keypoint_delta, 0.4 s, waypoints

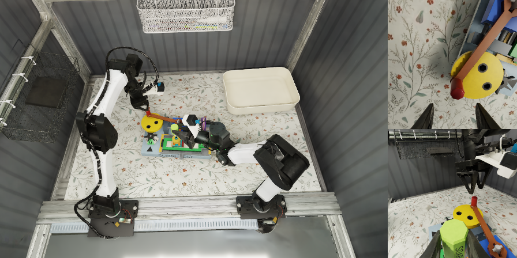R -89 766 448, -92 3 39, 39 4 92, 32. L -240 794 591, 16 99 5, 27 1 -96, 46. Camera 959, -2 86 50, 100 3 0

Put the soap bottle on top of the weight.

R499509501511506527486504469 L501500500500500496496500504
